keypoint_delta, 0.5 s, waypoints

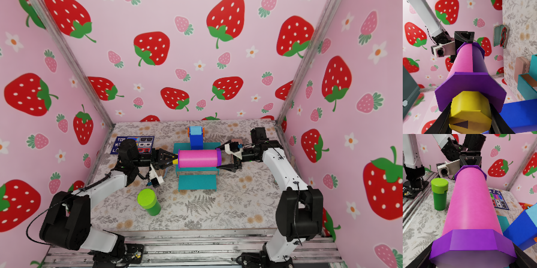R 62 637 408, -97 23 3, -2 -23 97, 80. L -126 637 405, 100 3 6, -5 97 22, 40. Camera 900, -2 76 65, 100 2 0

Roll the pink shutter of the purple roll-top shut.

R500500498499491541502512461 L501502498502460487498538504
